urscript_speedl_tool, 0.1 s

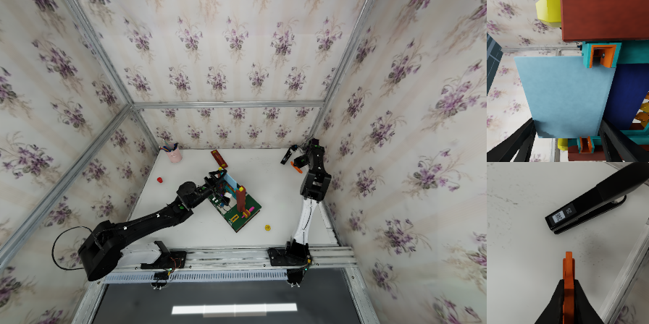R 357 816 671, -21 90 37, 87 0 49, 9. L -87 609 422, 73 1 68, -2 100 2, 75. Camera 883, 0 76 65, 100 0 0

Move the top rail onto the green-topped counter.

speedl(in_tool([0.004, -0.004, 0.002, 0.00, 0.00, 0.00]), a=5) # right
rq_move(255) # right
speedl(in_tool([0.000, 0.000, 0.000, 0.00, 0.00, 0.00]), a=5) # left
rq_move(150) # left
